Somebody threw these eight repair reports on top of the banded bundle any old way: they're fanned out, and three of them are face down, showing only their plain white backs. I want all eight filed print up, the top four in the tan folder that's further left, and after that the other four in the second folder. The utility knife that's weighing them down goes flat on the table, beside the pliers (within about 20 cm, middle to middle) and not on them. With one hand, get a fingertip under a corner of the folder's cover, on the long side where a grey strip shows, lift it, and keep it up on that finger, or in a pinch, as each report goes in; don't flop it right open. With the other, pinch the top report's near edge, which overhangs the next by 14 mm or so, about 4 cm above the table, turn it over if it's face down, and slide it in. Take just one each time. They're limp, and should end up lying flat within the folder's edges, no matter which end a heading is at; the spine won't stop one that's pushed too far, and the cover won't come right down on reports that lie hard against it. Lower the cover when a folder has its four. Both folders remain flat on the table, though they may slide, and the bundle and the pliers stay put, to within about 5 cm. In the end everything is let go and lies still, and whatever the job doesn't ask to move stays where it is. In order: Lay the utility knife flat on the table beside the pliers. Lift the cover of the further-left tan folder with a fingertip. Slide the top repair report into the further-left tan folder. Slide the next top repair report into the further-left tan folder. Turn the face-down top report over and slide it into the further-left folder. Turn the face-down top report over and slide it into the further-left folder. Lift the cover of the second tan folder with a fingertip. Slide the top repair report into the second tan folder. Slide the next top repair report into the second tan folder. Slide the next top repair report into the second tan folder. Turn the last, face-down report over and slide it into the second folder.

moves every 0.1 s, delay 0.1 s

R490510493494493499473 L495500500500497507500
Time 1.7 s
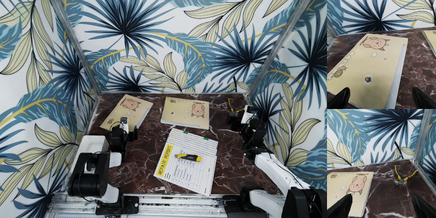C551 R596671376504524597599512493092 L445700377502538592600508495093

R480521486487485499473 L489501499499494515500
R465528470479473497485 L485502497496491528500
R453530457474463496500 L483503495493489539500
R444525444471453492500 L483504492487487551500
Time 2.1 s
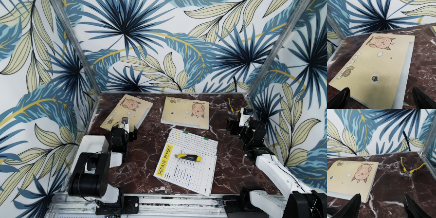C551 R591677371491537593599511505065 L443700377492539592598522500093

R439520436470446489500 L480504491481485559500
R438517434472443484500 L481504490474485562500
R439518432473442481500 L481505488468485563500
R439520435475442477500 L484504488466486558500
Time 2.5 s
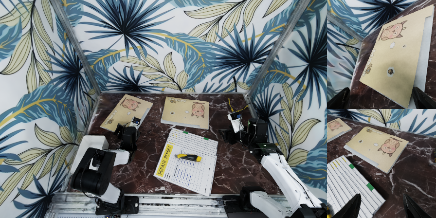C551 R575681358459562567588506548065 L442702376463540584574567500093

R443521438478443474500 L487505488464487553500
R444521445484447473500 L493512491469489541500
R447521452490451474500 L498518494475491531500
R454524464495462479500 L500523494483494519500
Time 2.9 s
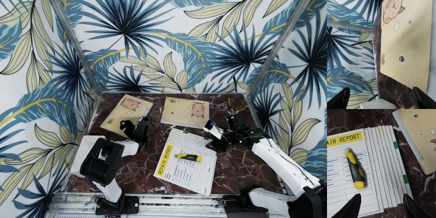C551 R553686342449583524548503588065 L442703377439539569538591483093

R460526475498471484500 L501522494490497510500
R475523485499483490500 L499512495495498506500
R485518493499491494500 L499504497498498503500
R494507500501497498500 L499501498499498503500
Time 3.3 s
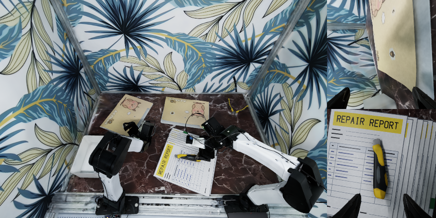C551 R539695333459591504519504598065 L442709376434539564529592474093

R497502502 L499500498
R498501500 L499500498
R498501499 L499501498
R499501498
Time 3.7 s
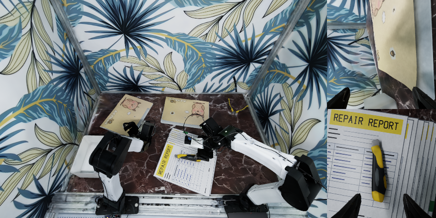C551 R539696334460591505518502598065 L442709375433539563528592474093

R499502498
R499502498
R499501498
hold
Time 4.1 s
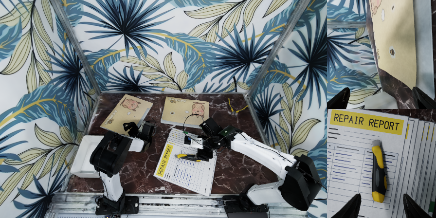C551 R538696334460591505518502598065 L442710375431538562527592473093

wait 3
R496504503501500501500
R492507506502501503500
R486518507502501503500
R483528505502501503500
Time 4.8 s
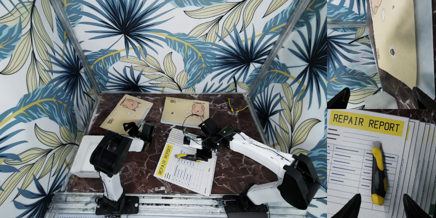C551 R537698334459591506517501599065 L442710375431538562527592473093

R483531503501501502500
R486529503500502501500
R490521503500503501500
R493517502500503500500
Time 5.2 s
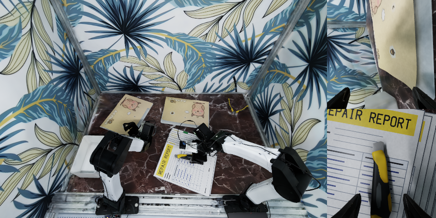C551 R533708334460592503515503599065 L442710375431538562527592473093

R496510501
R498505501
R499502501
hold
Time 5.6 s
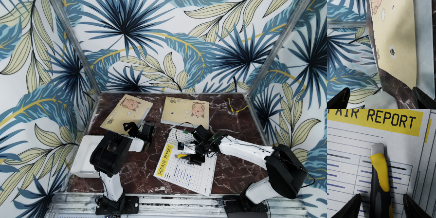C551 R532711334460592504515502599065 L442710375431538562527592473093

hold
hold
hold
hold
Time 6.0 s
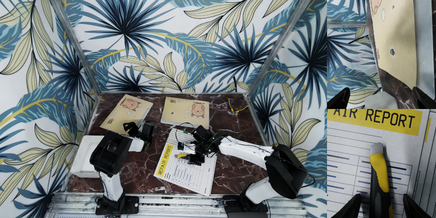C551 R532711334460592504516503599065 L442710375431538562527592473093

hold
hold
R500499500500500501460
R500499500500499500460
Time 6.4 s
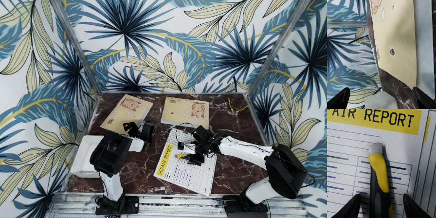C551 R532711334460592504517503598056 L442710375431538562527592473093

R500499500500499500460
R500499501500499500467
R500499501500499500467
R500499501500499500467
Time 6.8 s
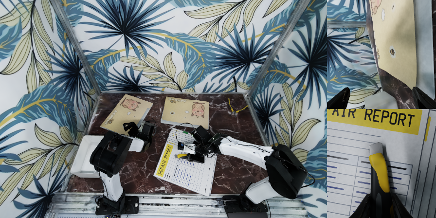C551 R532711334460592504517503598033 L442710375431538562527592473093

R503495497498500499490
R506490493496500497490
R509475498496502497490
R511460503497504498490
R518456528501513501490
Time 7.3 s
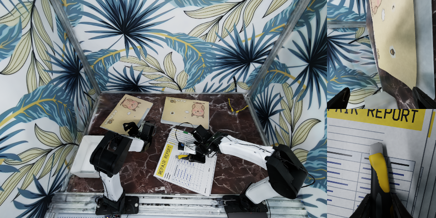C551 R533709332463593501518506598033 L442710375431538562527592473093

R528459549503522503490
R541475564503530502490
R545486568502533502490
R547495569500534501490
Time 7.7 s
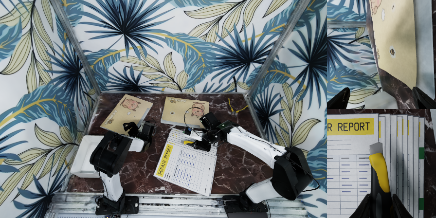C551 R542698348462592513539503592033 L442710375431538562527592473093

R547500571500535500490
R547500573501536500490
R547498574502536501490
R548497575502537501490
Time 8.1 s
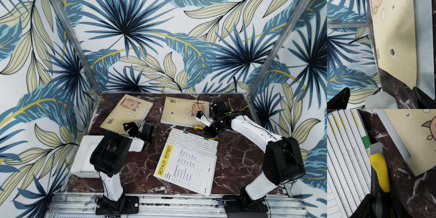C551 R559700368470593523569504572033 L442709375431538562527593473093

R550497575502537501490
R550498574502537500490
R551499571502537500490
R550503568501536500490
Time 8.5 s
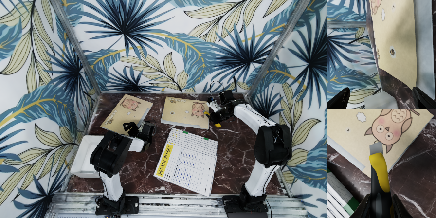C551 R574701391480592533590504544033 L442709375431538562527593474093

R550507565501535500490
R546516562502532500490
R542523558503529500490
R531532542503520500490
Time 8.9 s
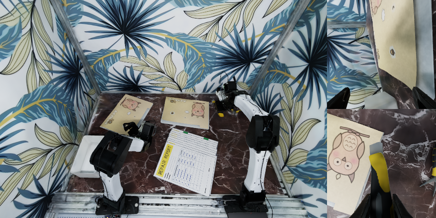C551 R588704412491591540599503513033 L442710375431538562527592473093

R521538529503513500490
R512533515503507500490
R508527512503504500490
R507522507502503499490
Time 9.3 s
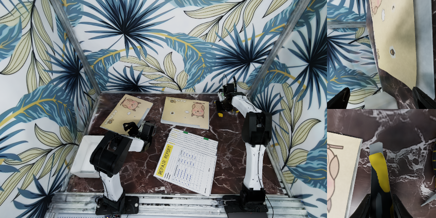C551 R593716418495592539600504502033 L442710375431538562527592473093

R507521505501503499490
R507516503501503499490
R507511504501503499490
R507506505502503499490
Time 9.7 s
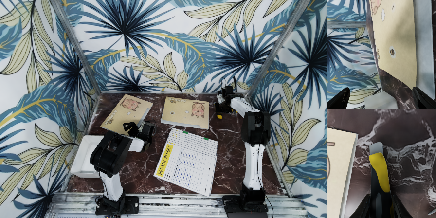C551 R593721418495592539600504502033 L442710375431538562527592473093

R507505506502503499490
R507505505502503499490
R507505505502503499490
R506505504501503499490
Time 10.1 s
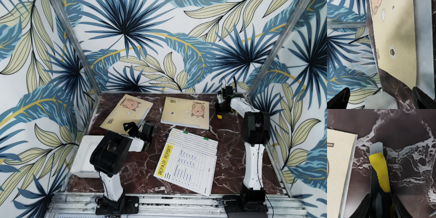C551 R593721419496592539600504502033 L442710375431538562527592473093

R505504502
R503502501
hold
R500498501
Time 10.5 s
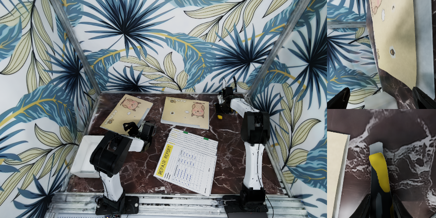C551 R594723419497592540600503499033 L442710375431538562527592473093

R500498501
hold
hold
hold
R500498500
hold
R500498500
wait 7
R499498500501500500522 L501502501501500499500
R499499500501500500522 L501504501
R499499500500500500521 L502506501
L502507500
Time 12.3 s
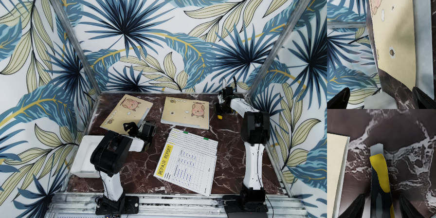C551 R594722420498591540600503499054 L442710375432538562527592474093

L502508500
L501508500
L501508499
L500508499
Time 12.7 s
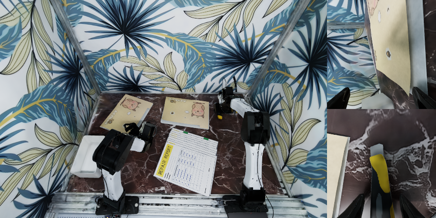C551 R594722420498591541600503499055 L443712376432538562527592473093

L500508498
L499509498
L499510497
L498513495
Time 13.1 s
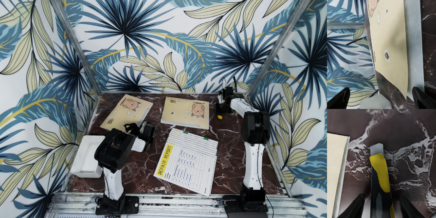C551 R594722419498592540600503499055 L443713376432537563528593475093

R500500500 L500500500500500500500
L500500500500500500500
hold
hold
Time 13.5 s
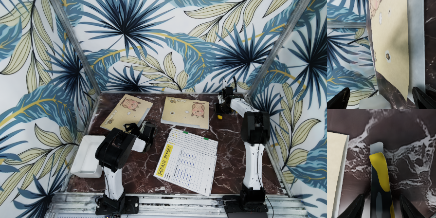C551 R594723419498592540600503499055 L443713377431536563528593477093

R500496496498500500495 L500499500
R500491493496500500495 L500498500
R500471496499499499500 L499497501
R499452502503498498500 L499496502
R488438491511491495500 L497497503
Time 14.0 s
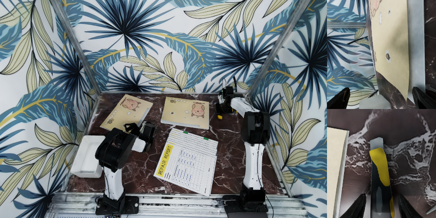C551 R594721418498593537600503499050 L443713377431536563528593477093

R478429479517485491500 L495496504500501500500
R467441457518479487500 L493496505
R457455451519475485500 L490497505
R455474444518475483500 L488497505
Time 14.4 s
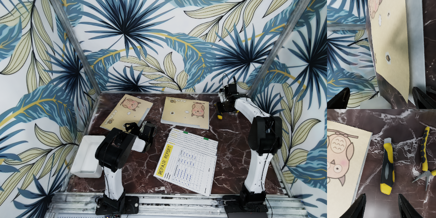C551 R588702406499589546599496511050 L443713378432536564527593476093

R458485441516477482500 L487499504
R462486441516479481500 L488500502
R464483443517480481500 L488501501
R465482443518482480500 L489501500
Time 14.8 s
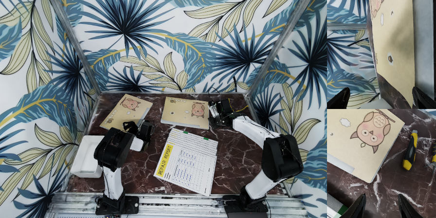C551 R573698382499584555591478536050 L440713379433536564528593476093

R467485441517485480500 L490501499
R469489440517487480500 L492501499
R471492439517489480500 L494500499
R473494439517491480500 L495500498
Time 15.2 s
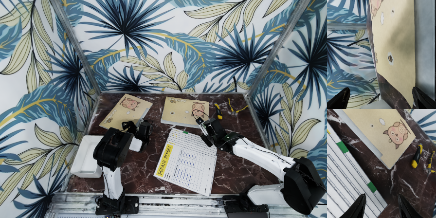C551 R557694359499575566574456551050 L439713380433536565528593476093

R474495438517493480500 L495501498
R476498436516495480500 L495500498
R479501436516495480500 L495500498
R479503438517496480500 L497500499
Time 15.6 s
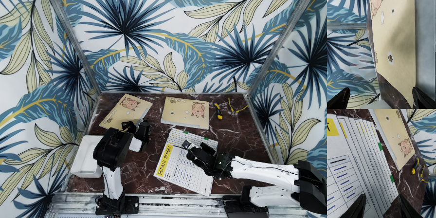C551 R542692336496565576554438557050 L438713380433536564528593476093

R476498441518495481500
R472496443518495483500
R472497444518495484500
R475503447516496487500
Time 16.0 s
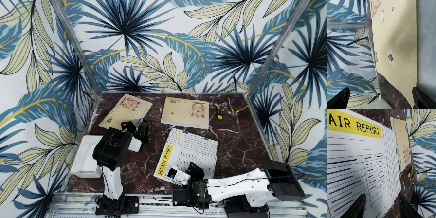C551 R527695313497557582533423555050 L437713379432536564528593477093

R477509450515496489500
R485520463513499491500
R490529474512502493500
R499527490510503492500
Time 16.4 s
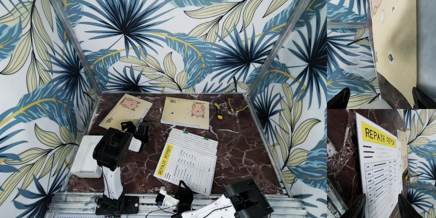C551 R516701295497550587524416549050 L437713379432536564528593477093

R502522500509503491500
R505509504506502493500
R504502504505501494500
R505499504505500494500
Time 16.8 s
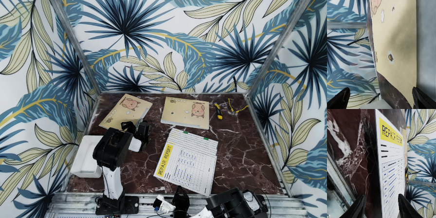C551 R515708293501546589523413545050 L437713379432536564528593477093

R505499504505500494500
R506500504504499493500
R506501505504499493500
R505501504504499494500
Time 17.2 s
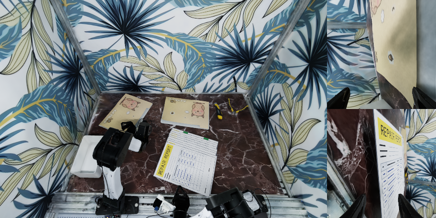C551 R515708293502545589523413544050 L437713379432536564528593477093

R504500503503499495500
R502499502503499497500
R500498502
hold
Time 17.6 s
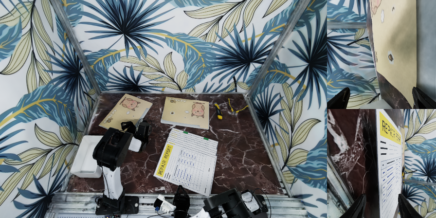C551 R516708294504543590518411542050 L437713379432536564528593477093

hold
hold
hold
hold
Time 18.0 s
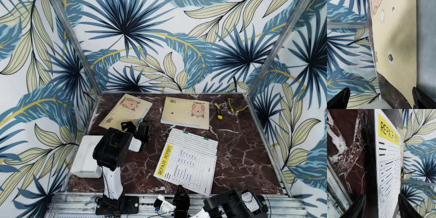C551 R516708294503542591517410541050 L437713379432536564528593477093

R501504503500501500500 L500500497500499500500
R503507507501502499500 L501500495
R505507513501504498500 L501500492
R506507518502505497500 L501500489
R507505518501505498500 L501499489
R506503515501504498500 L501499491
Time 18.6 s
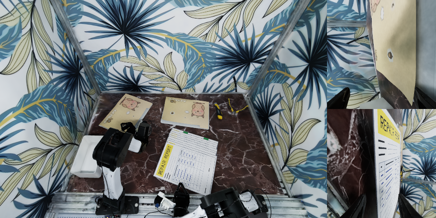C551 R517710297508541591517409539050 L437713378432536564528593477093

R505502508 L499499494
R502501504 L497499497499501500500
R501501501 L495499500
R501501501 L493499502
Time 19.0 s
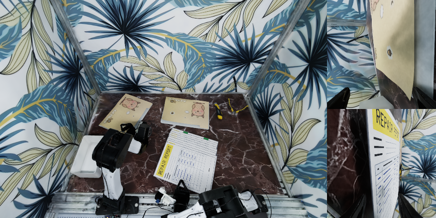C551 R518710300510540591517409538050 L437713376432536564527593477093

R501501501 L491499504
R501501501 L491499505
R501501501 L493499505
R501501501 L495499505500501499500
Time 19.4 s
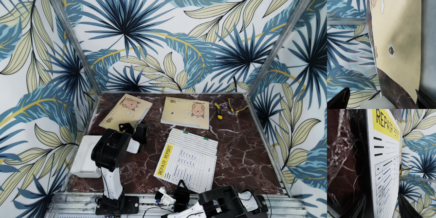C551 R518710300510540591517409538050 L434713377431536563527593476093

L498499504
L499499504
L500499504
L501499504
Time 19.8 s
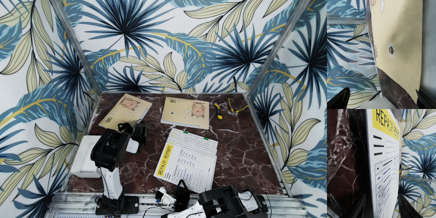C551 R519710300511539591516409538050 L433713377431536563527593476093

L501499504
L501499504
L501499503
L501499503
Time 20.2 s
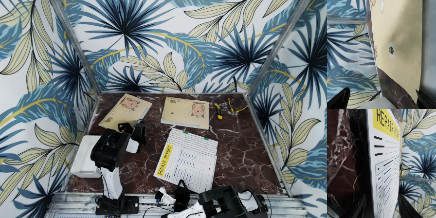C551 R519710300511540591517409538050 L433713377431536563527593476093

L501499503
L501499503
L501499502
hold
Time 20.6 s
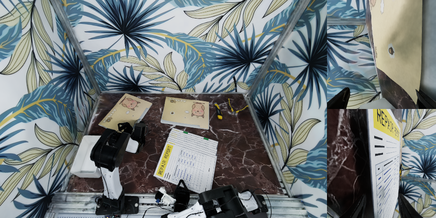C551 R519710300511540591516409538050 L433713378432537563527593476093

hold
hold
L500499500501500500460
L500499500501500500460
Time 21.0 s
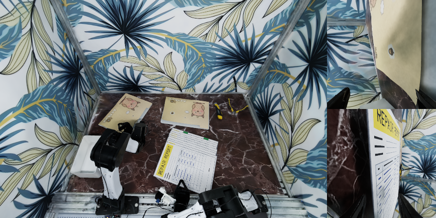C551 R519710300511540591516409538050 L433713378432537563528593476084

L500499500501500500460
L500500500500500500460
L500500499500500500460
L500500499500500500474
